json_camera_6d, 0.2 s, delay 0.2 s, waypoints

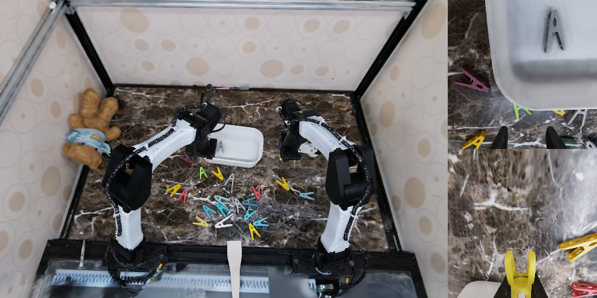R 232 30 1011, -2 48 88, -5 88 -48, 20. L -71 21 980, 5 37 93, 99 12 -10, 35. Camera 961, 0 -50 -87
{"right": {"position": [0.232, 0.030, 1.011], "rotation": [0.999, 0.052, -0.005, -0.048, 0.876, -0.481], "gripper": 0.020}, "left": {"position": [-0.071, 0.021, 0.980], "rotation": [0.150, -0.920, 0.361, 0.987, 0.120, -0.104], "gripper": 0.035}}

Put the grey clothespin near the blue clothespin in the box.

{"right": {"position": [0.151, -0.024, 0.975], "rotation": [0.845, -0.487, 0.222, 0.535, 0.781, -0.323], "gripper": 0.000}, "left": {"position": [-0.110, 0.081, 0.951], "rotation": [0.291, -0.882, 0.372, 0.955, 0.241, -0.174], "gripper": 0.041}}
